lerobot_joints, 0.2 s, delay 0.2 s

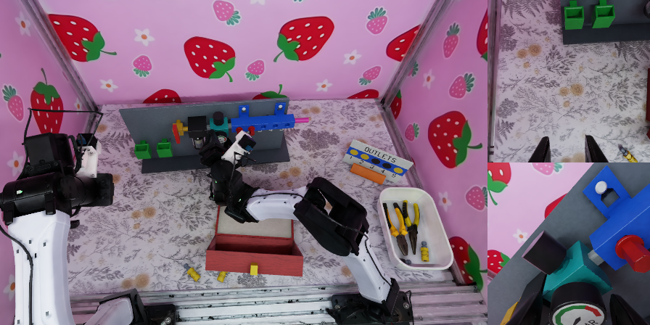R joints 54 127 78 48 50 46, 442 78 189, 100 6 0, 4 -69 -72, 62. L joints 13 63 76 -71 7 12, 251 342 262, 50 0 -87, -1 -100 -1, 29. Camera -90 42 874, 55 -4 -84, -5 -100 1
{"right_j1.pos": 54.4, "right_j2.pos": 127.3, "right_j3.pos": 78.3, "right_j4.pos": 48.1, "right_j5.pos": 49.9, "right_j6.pos": 45.7, "right_grip.pos": 66, "left_j1.pos": 13.1, "left_j2.pos": 63.4, "left_j3.pos": 75.8, "left_j4.pos": -71.3, "left_j5.pos": 6.5, "left_j6.pos": 11.7, "left_grip.pos": 31}

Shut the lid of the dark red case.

{"right_j1.pos": 54.5, "right_j2.pos": 127.3, "right_j3.pos": 77.9, "right_j4.pos": 49.2, "right_j5.pos": 50.4, "right_j6.pos": 45.3, "right_grip.pos": 67, "left_j1.pos": 13.1, "left_j2.pos": 63.4, "left_j3.pos": 75.8, "left_j4.pos": -71.3, "left_j5.pos": 6.5, "left_j6.pos": 11.7, "left_grip.pos": 32}
